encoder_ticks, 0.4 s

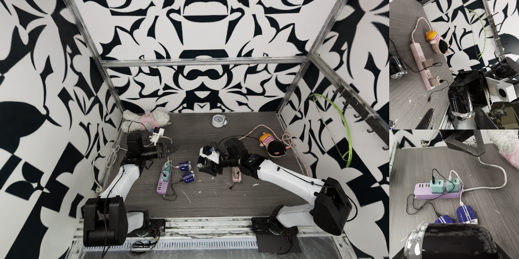R joints 43 79 53 -10 -29 -23, 237 24 200, 20 84 -51, 98 -19 7, 71. L joints 2 72 40 9 74 -41, 293 151 238, 26 -96 -11, -37 -21 91, 39. Camera -121 67 901, 62 -1 -78, -1 -100 0
2536,2942,2652,1937,1721,1788,71,2075,2870,2505,2149,2889,1582,39

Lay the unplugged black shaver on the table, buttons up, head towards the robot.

2658,2944,2726,1508,1920,1706,50,2110,2977,2756,1420,2839,2368,38
